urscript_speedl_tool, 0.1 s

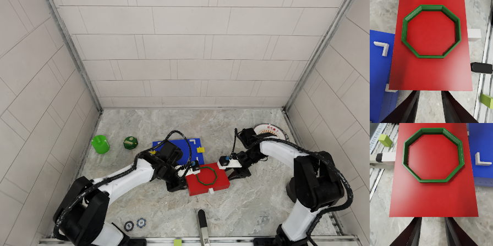R 190 805 392, -59 78 -19, -23 6 97, 40. L 0 790 348, 51 86 6, 23 -7 -97, 40. Camera 886, 1 76 65, 100 -1 0

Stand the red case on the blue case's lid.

speedl(in_tool([0.108, 0.048, 0.021, -0.05, 0.03, 0.10]), a=5) # right
rq_move(174) # right
speedl(in_tool([-0.045, -0.068, -0.102, -0.08, 0.02, 0.10]), a=5) # left
rq_move(172) # left
